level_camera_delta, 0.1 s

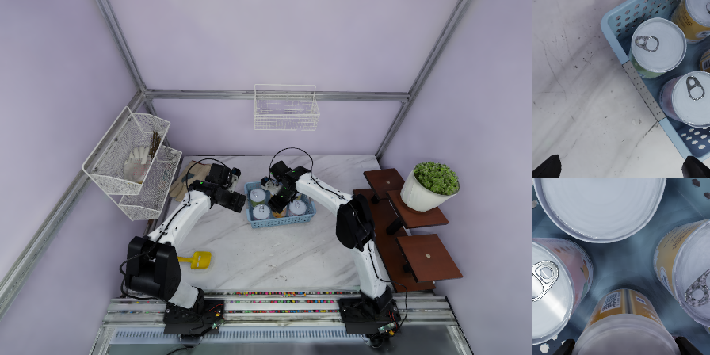R 63 813 515, -21 97 15, 62 2 78, 66. L -126 731 483, 22 87 44, 91 -1 -42, 85. Camera 892, 1 77 63, 100 -1 0

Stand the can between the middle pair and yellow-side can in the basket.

R498498500506498506488 L500500500500500500499
